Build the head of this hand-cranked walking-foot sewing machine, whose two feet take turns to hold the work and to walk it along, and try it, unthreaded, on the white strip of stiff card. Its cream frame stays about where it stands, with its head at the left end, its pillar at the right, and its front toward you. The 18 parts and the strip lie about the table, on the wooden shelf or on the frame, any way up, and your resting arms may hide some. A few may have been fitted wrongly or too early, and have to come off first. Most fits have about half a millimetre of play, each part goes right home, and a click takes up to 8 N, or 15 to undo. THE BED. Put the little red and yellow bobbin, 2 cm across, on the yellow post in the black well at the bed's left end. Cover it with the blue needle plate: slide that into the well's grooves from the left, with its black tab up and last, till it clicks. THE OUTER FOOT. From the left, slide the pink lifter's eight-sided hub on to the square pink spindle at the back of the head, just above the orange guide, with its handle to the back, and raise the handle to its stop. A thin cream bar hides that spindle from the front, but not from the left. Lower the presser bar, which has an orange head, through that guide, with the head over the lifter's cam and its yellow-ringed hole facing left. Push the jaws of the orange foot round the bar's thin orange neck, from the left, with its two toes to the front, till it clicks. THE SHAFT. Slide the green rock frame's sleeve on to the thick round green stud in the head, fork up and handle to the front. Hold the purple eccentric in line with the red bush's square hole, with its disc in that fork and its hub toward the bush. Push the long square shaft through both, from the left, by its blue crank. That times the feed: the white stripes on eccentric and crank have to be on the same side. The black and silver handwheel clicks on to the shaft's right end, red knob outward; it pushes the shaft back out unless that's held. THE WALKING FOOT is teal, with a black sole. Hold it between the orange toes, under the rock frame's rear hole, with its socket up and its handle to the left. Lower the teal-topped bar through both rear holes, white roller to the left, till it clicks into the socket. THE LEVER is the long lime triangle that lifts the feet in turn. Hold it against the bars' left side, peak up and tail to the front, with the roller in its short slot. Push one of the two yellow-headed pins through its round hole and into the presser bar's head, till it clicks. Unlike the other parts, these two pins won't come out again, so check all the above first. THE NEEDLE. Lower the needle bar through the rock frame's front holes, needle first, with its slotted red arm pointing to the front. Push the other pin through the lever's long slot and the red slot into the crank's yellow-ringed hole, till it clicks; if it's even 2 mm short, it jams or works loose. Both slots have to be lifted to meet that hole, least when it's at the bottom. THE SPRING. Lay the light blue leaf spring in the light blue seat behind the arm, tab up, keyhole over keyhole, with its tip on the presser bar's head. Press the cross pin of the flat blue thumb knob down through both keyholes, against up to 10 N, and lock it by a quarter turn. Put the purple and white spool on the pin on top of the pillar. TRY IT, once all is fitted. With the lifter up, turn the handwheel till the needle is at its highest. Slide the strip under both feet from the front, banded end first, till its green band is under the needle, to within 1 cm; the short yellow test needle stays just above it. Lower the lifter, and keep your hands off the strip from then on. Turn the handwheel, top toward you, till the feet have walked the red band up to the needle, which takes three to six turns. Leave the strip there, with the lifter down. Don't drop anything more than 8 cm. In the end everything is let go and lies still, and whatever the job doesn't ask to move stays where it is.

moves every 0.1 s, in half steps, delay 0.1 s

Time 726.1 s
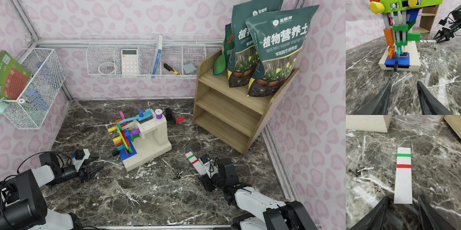C550 R537721343459570559581498559060 L424694348577532555559498419049

R497500505
R497500505
R497498505
hold
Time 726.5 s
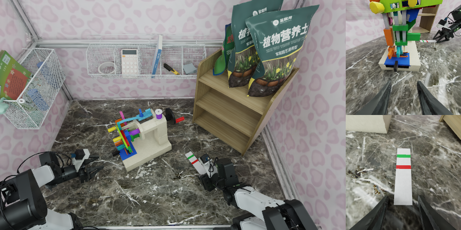C550 R537721344459569560581498558060 L424694348577532555559498419049

hold
hold
hold
R500500500500498500460
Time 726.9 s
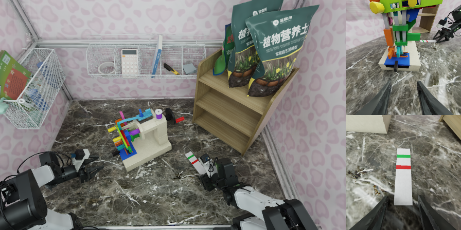C550 R537721344459569560582498558060 L424694348577532555559498419049

R500498500500498500460
R500500500500500500460
R500500500498500500466
R500500500498500500466
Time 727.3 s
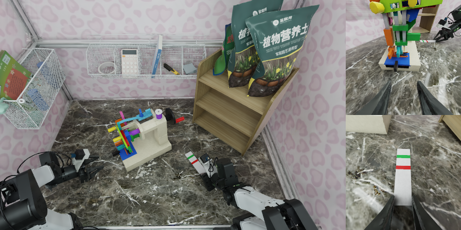C550 R537721344459569560582498558035 L424694348577532555559498419049

R500500500498498500466
hold
hold
hold
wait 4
